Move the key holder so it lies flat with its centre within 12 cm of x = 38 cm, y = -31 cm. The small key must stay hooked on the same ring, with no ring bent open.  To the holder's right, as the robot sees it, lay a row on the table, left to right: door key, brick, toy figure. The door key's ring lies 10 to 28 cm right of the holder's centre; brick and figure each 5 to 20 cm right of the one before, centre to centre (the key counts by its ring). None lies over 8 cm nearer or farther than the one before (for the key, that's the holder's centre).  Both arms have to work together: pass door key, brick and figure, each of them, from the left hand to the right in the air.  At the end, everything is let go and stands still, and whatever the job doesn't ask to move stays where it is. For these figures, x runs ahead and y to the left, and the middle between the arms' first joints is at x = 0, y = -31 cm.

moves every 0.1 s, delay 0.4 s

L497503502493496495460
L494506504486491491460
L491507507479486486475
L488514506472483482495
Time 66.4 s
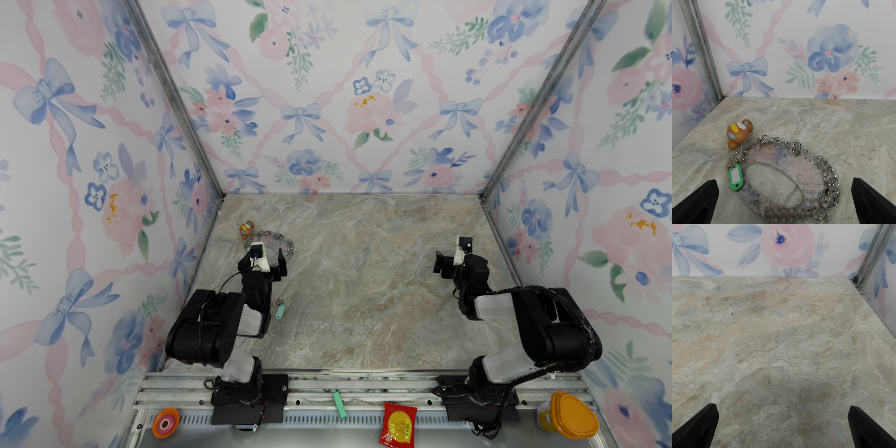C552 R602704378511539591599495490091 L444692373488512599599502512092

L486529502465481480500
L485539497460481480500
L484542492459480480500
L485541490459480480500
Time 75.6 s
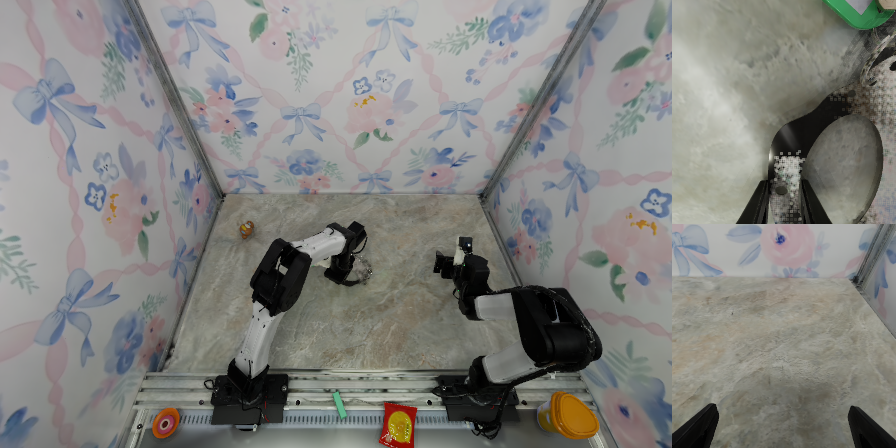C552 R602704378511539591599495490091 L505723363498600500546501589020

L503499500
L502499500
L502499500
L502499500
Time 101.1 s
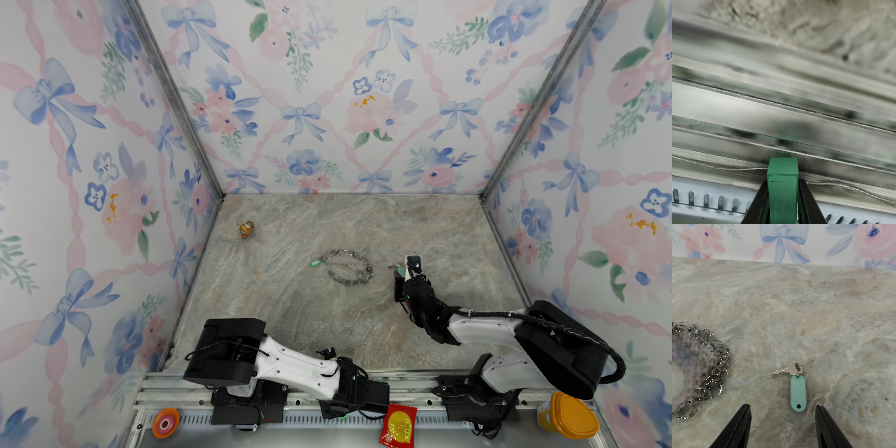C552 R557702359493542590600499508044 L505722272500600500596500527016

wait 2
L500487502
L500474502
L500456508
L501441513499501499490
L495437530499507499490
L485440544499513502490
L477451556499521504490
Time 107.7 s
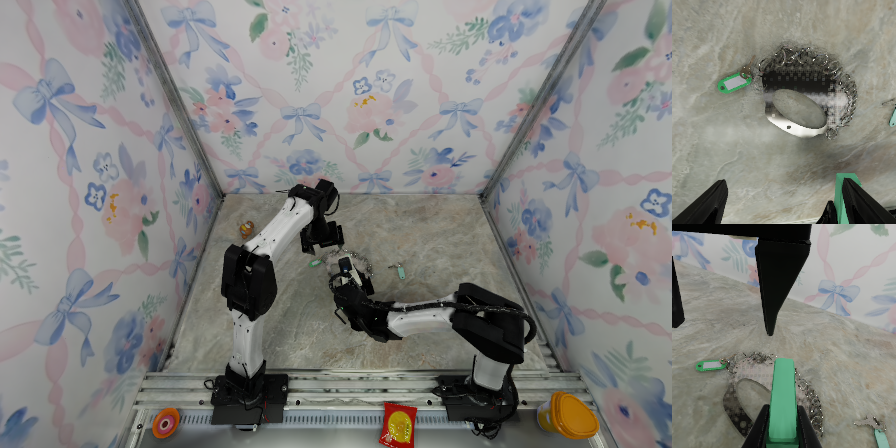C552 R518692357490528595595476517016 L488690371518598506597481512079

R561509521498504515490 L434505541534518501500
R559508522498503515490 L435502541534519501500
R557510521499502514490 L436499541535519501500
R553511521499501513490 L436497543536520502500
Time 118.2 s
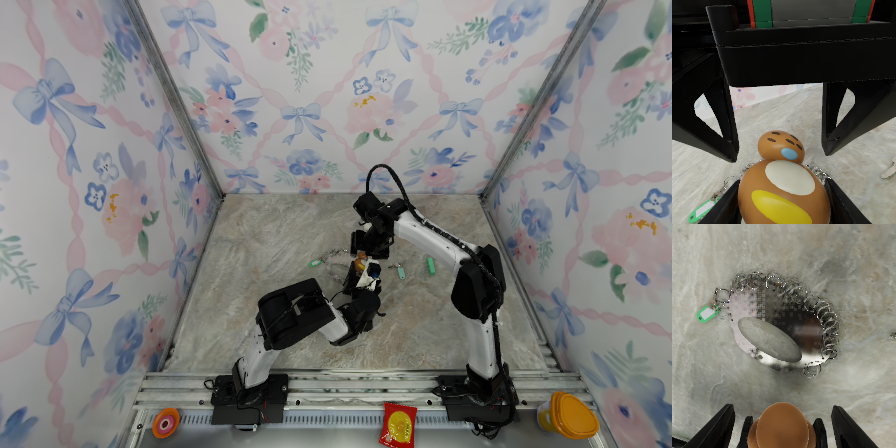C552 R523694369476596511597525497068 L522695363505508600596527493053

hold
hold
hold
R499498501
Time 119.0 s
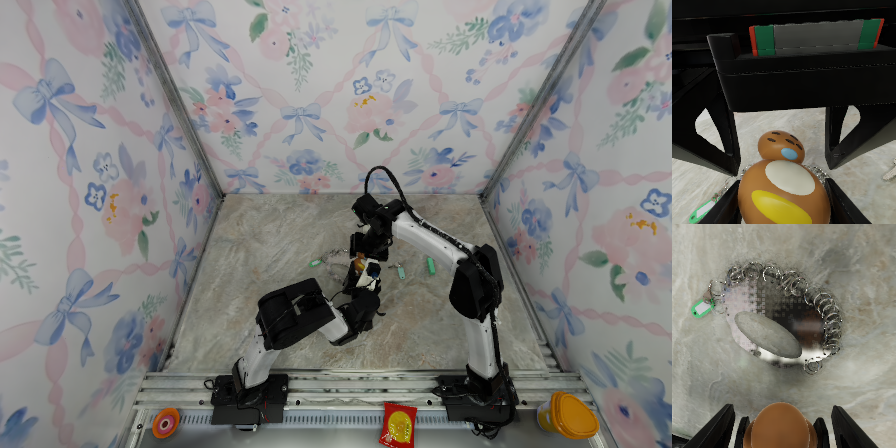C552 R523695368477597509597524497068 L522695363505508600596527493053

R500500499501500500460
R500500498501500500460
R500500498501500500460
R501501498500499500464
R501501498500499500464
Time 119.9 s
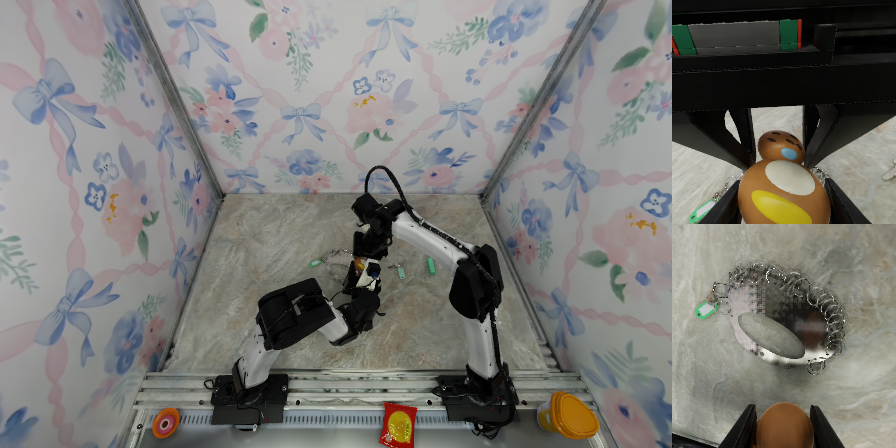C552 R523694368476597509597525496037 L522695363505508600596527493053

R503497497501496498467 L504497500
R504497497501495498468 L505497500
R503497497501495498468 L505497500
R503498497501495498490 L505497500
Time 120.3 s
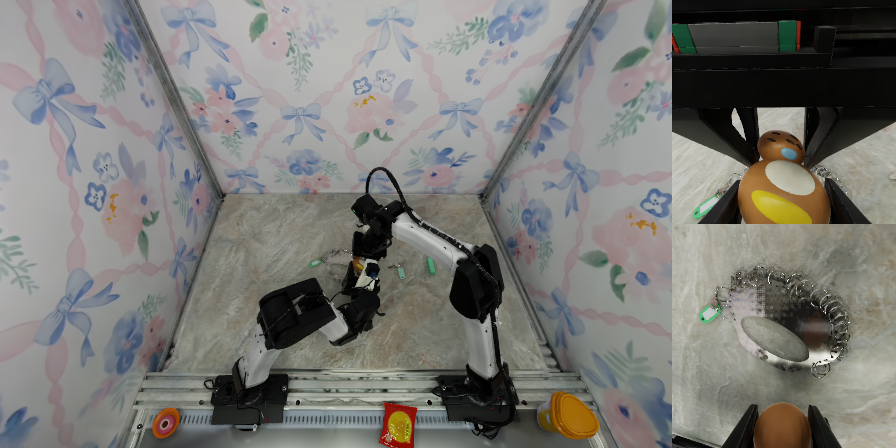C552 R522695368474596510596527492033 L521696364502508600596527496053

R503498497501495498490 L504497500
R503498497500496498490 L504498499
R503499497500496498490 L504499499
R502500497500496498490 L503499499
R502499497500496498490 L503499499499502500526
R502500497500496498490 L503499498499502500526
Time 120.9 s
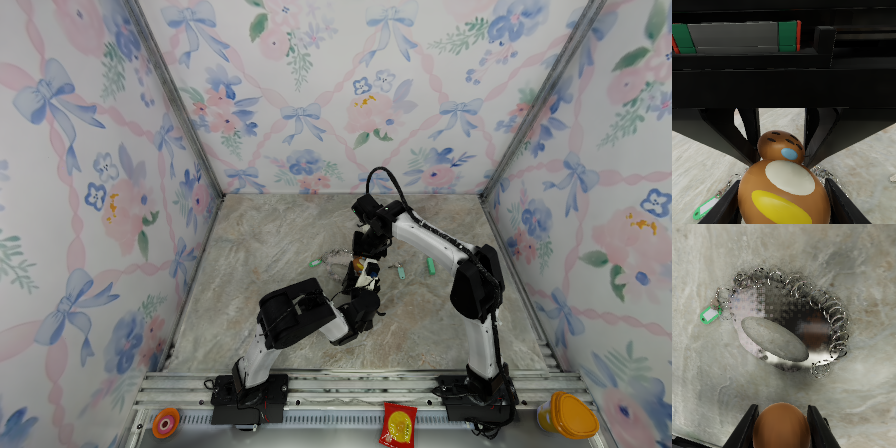C552 R522695368474596511596527493033 L521696364502508600596526496053

R502499498 L502499491499502501522
R497496508500508504490 L493500485500496500500
R505493518500513506490 L487501477500494501500
R514490523500514505490 L485502470500493501500
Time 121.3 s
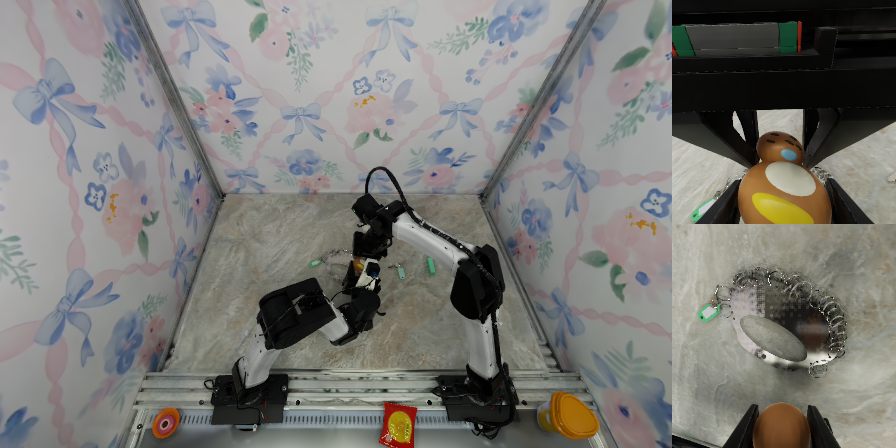C552 R524695365479597507598521504033 L524695363508509599596526490077

R534492525499514503490 L483501474500491500500
R552494526498514502490 L481500481501489499500
R566500521496513500490 L479502491501488499500
R573506513494512498490 L478504497501488499500
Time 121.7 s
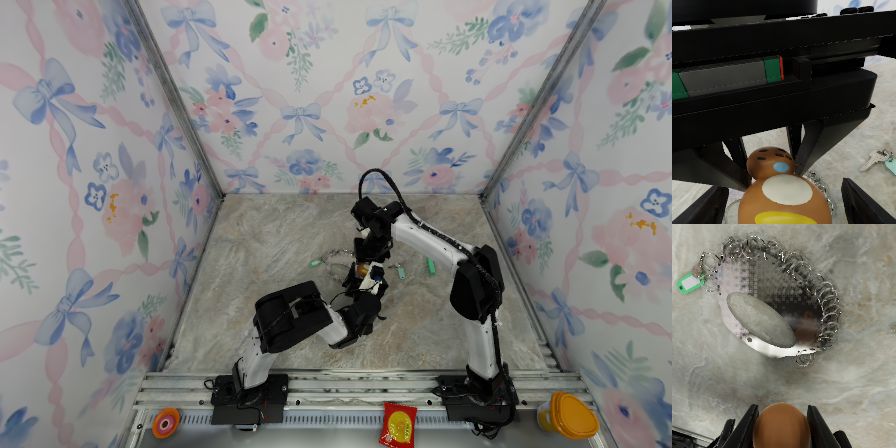C552 R526696365481598505598519510033 L526695357514510599595527484078

R574510509493511497490 L479503500501488498500
R573512508494510497490 L481502500501489498500
R574512508494510496490 L481502500501489498500
R576512508495510495490 L482502500501489498500
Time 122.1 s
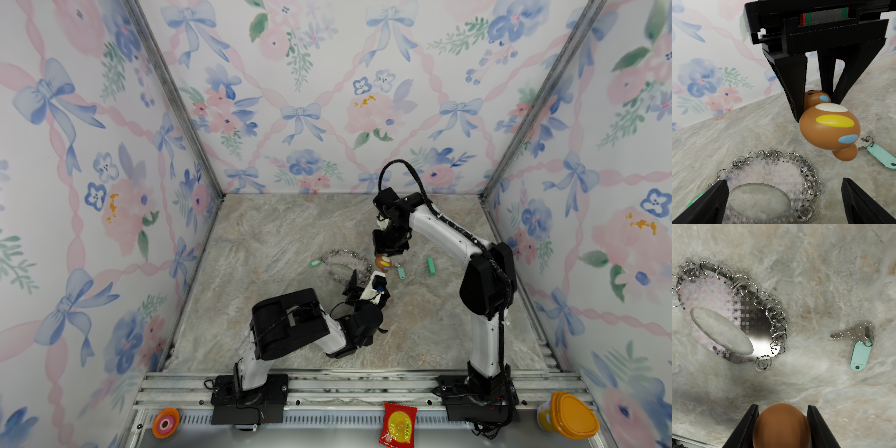C552 R546695371484599504599515507033 L526694353514509599594529484078

R577511509495509494490 L483502500501490498500
R578513508495509494490 L487501500501492498500
R576517507494509494490 L490502500500494499500
R573522508493509494490 L494502500500496500500
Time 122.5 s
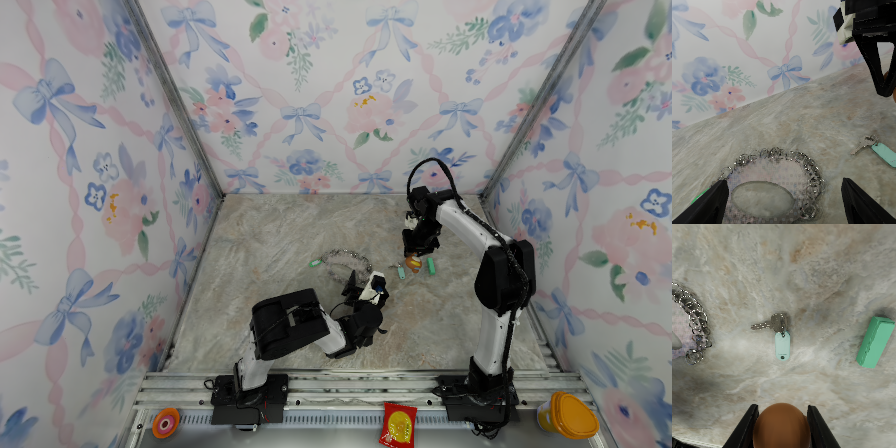C552 R571698372490599497599510507033 L524694353511509599595528486078

R563532510491510495490 L497502499
R554540511489510496490 L499503499
R543545510488511498490 L501503500
R537547509488511498490 L501503500
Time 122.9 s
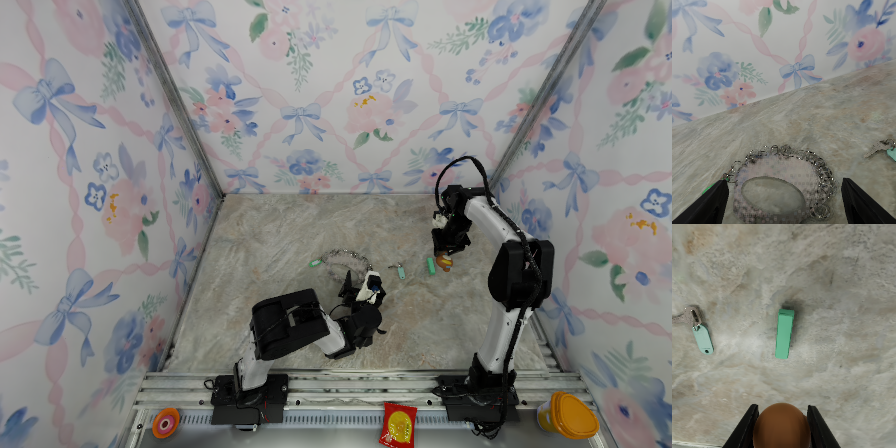C552 R595699373497600493600504508033 L521694353505508600596525493078

R528542507490512499490 L501503500
R521537505492513498490 L501503500
R512527502495514498490 L501503500
R507521501497515498490 L501503500
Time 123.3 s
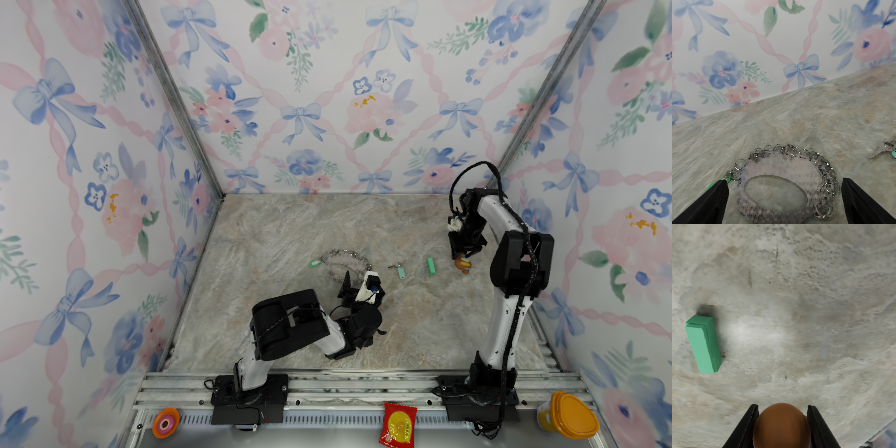C552 R610710376500598482599502511033 L521694353504508600597525494078

R505516501499515499490 L501503500
R505515502499516499490
R505515502499516499490
R505515502499516498490
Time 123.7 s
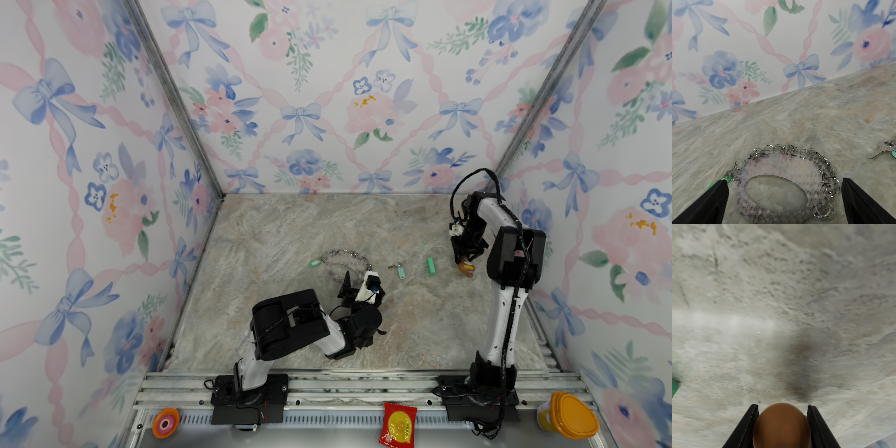C552 R614717377501597476599502513033 L521694353504508600596526494078

R505515502499516498490
R505515501499517498490
R504514502499516498490
R502509502500515498490
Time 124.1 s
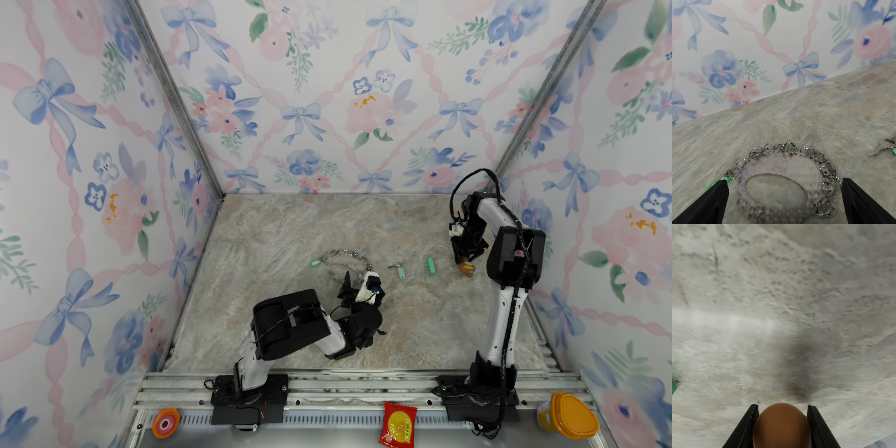C552 R614717377501597476599502514033 L521694353504508600596527494078

R500504503501512498490
R499503503501510499490
R498503503501508499490
R498503502501506500490
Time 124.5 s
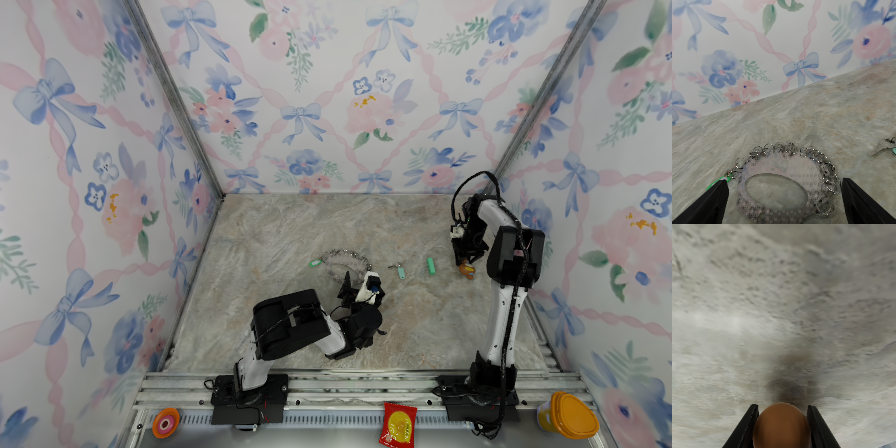C552 R616719376501597474600502509033 L521695353504508600596527494078

R498503502501503500490
R498503502
R498503502
R498503502
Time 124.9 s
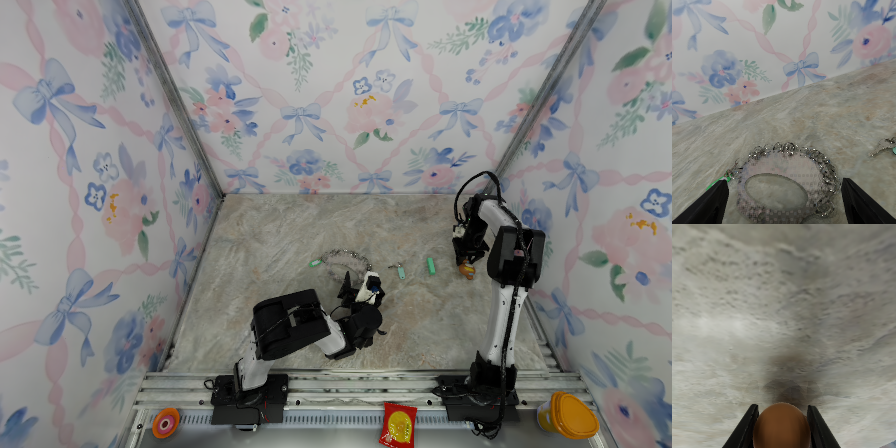C552 R616719376501597474600500501033 L521695353504508600596527494078

R498503502
R498503501
R498502501
R498502500
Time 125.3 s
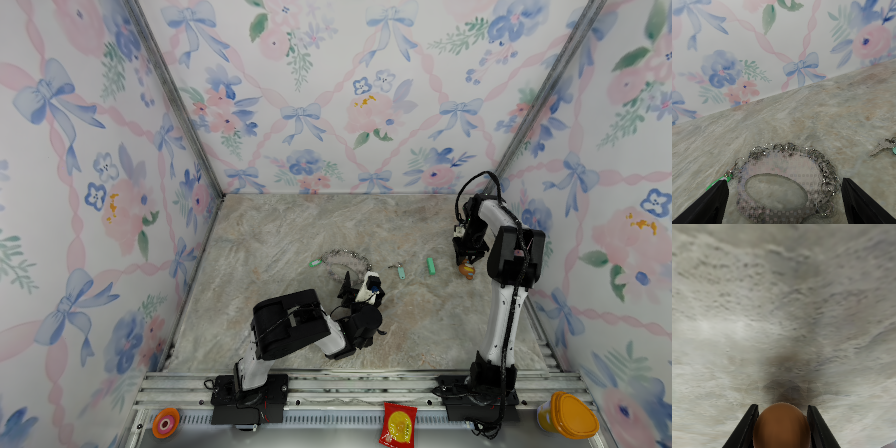C552 R616719377501597474600499499033 L521695353504508600596527494078

R498502500
R498502500
R498502500
R499502500
R499502500
R499502500
R498502500
R499502500
R499502500
R499501500500500501528
R499501500500500501528
R499494500502500501525
R502480497502499499500
R503461498508499498500
R503446500514499497500
R504431501521499497500
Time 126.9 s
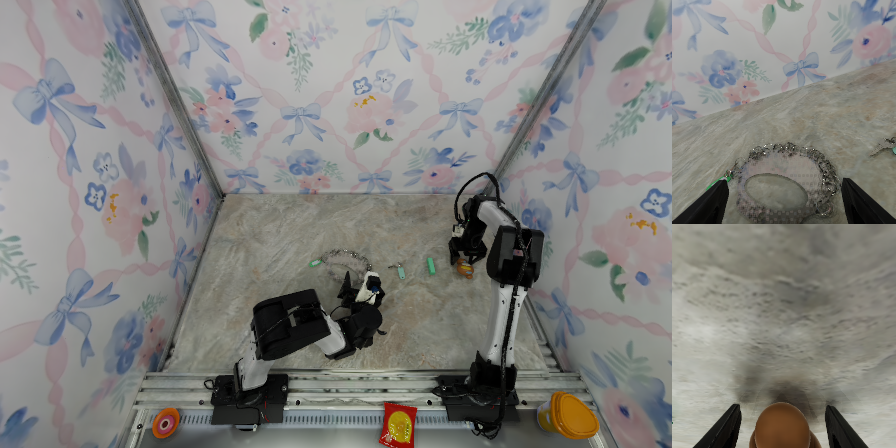C552 R615723378498597477600502498059 L521695353504508600596527494078

R506422505528499496500
R507432504525499496500
R508446503521500496500
R508466503513500497500
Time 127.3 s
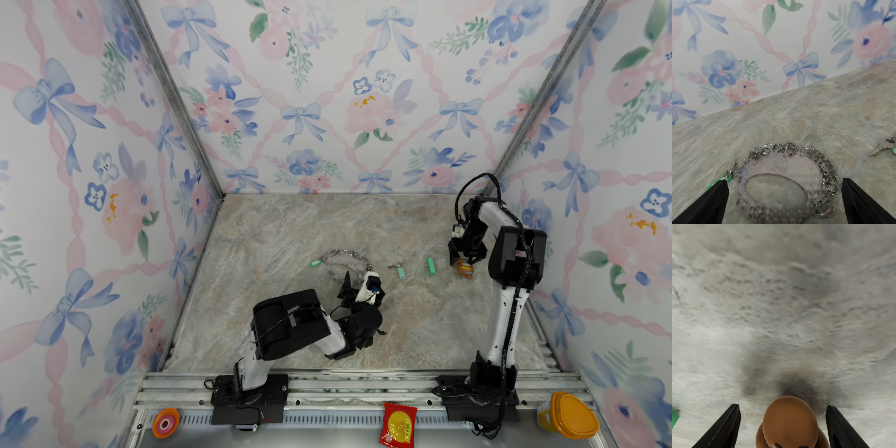C552 R614717378497599484600503499060 L521695353504508600596527494078

R507479500507500497500
R507482499504500497500
R507481498503500496500
R507481496502500496500
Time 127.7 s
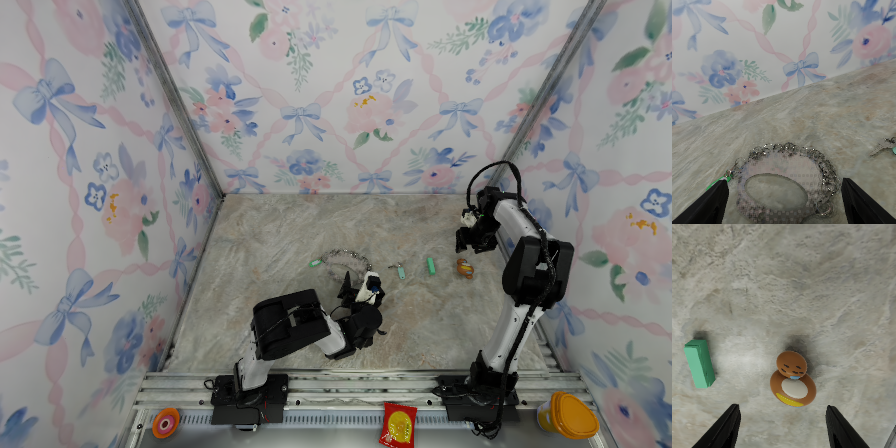C552 R614703379497600506600503499060 L521695353504508600596527494078

R507481496502500496500
R507481497503500496500
R507483498503500496500
R505488498501500497500
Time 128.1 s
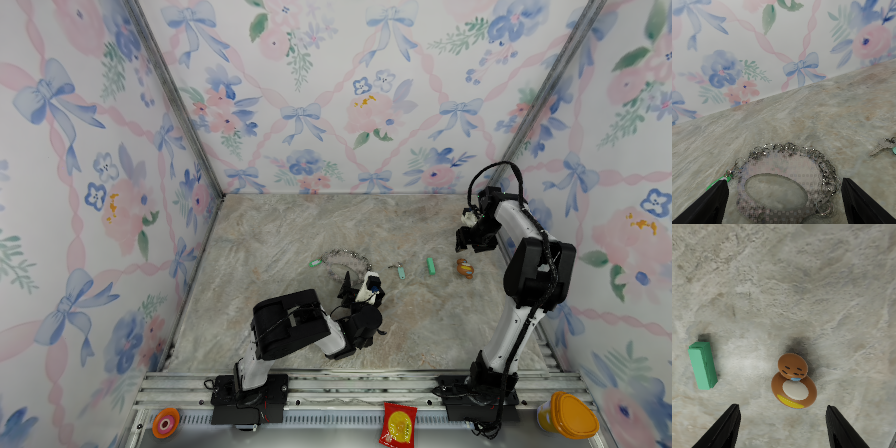C552 R614703380496600507600504499060 L521695353504508600596527494078

R503495499
hold
R500503499
R500504500
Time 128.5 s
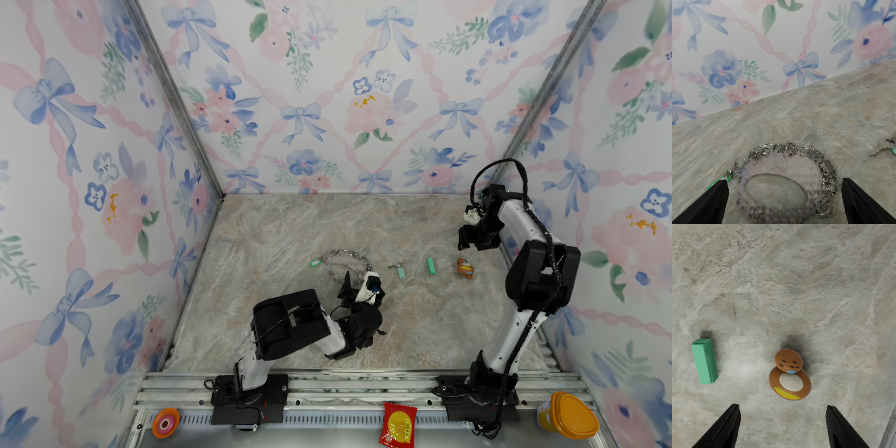C552 R615698379499599510600501500060 L521695353504508600596527494078

R500504500
R499504501
R500503501
R500503501
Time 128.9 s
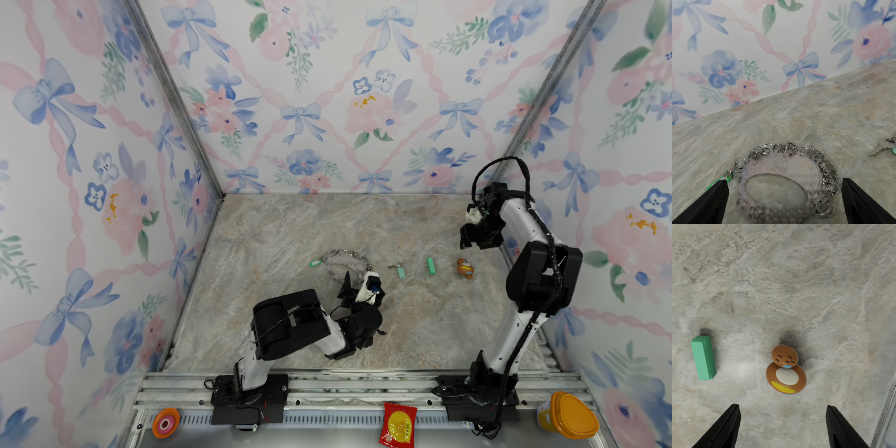C552 R616697379500600510600500500060 L521695353504508600596527494078

R500503501
R500503501
R500503501
R500503500
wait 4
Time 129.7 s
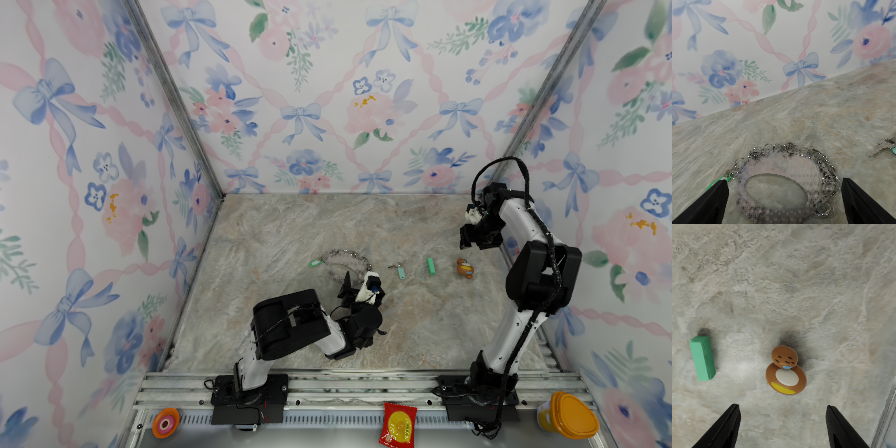C552 R616698379500600509600500500060 L521694353504508600596527494078

hold
hold
hold
hold
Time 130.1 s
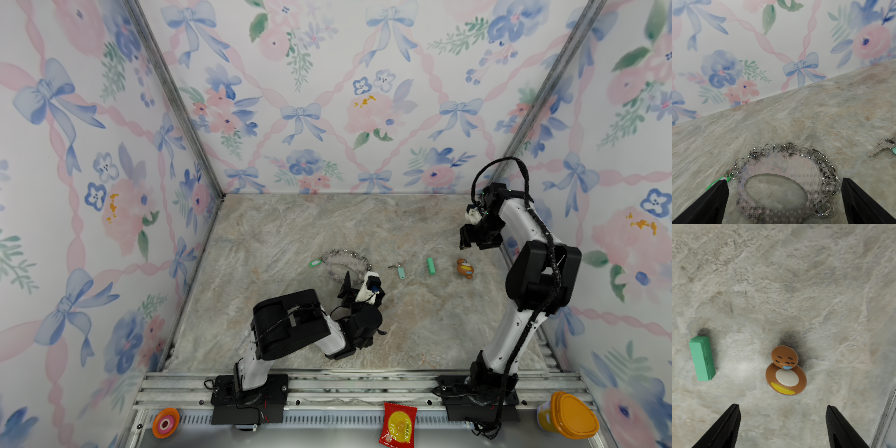C552 R616698379500600509600500500060 L521694353504508600596527494078

hold
hold
hold
hold
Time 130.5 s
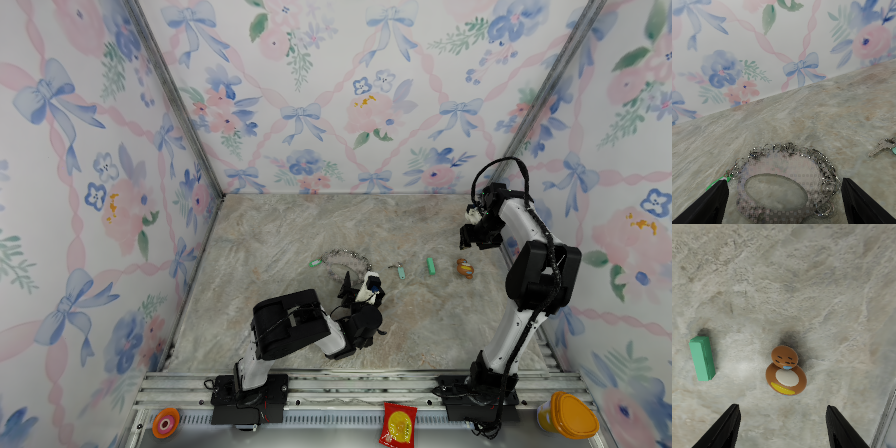C552 R616698379500600509600500500060 L521694353504508600596527494078

hold
hold
hold
hold
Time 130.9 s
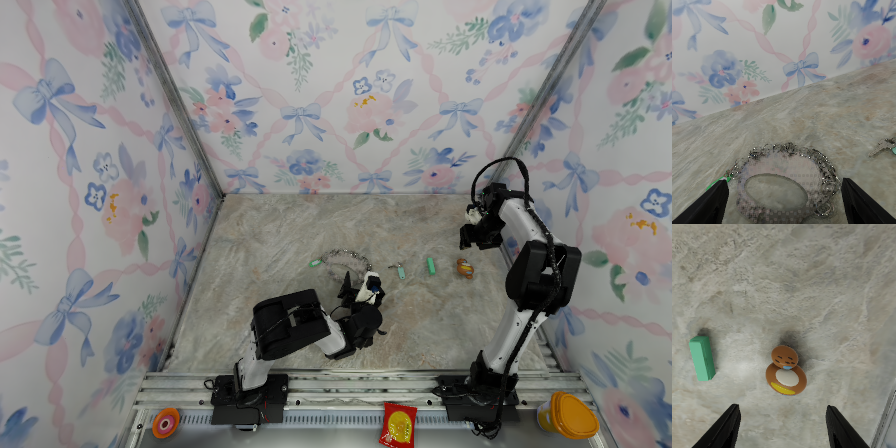C552 R616698379500600509600500500060 L521694353504508600596527494078

done
